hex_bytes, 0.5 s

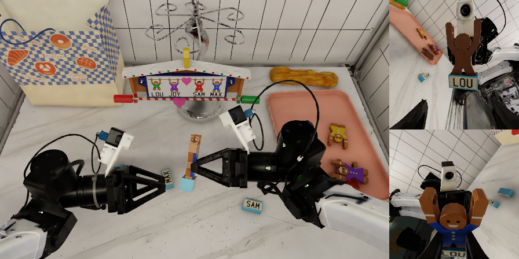R 11 492 245, -100 7 5, 8 84 54, 29. L -66 519 218, 99 5 12, 11 -81 -58, 76. Camera 714, 1 83 56, 100 -1 0

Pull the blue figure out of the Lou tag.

8078047F97FC8087FDFFF7E48108756F4849704381
